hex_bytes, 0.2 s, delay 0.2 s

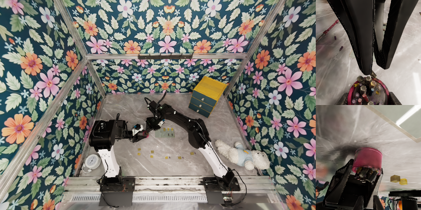R -81 829 434, -54 81 -23, 54 12 -83, 11. L -107 879 430, 91 35 20, 21 -1 -98, 45. Camera 906, -1 78 63, 100 1 0

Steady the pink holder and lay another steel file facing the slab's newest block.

80B7FF83E8078047FBE33800800800800800800954
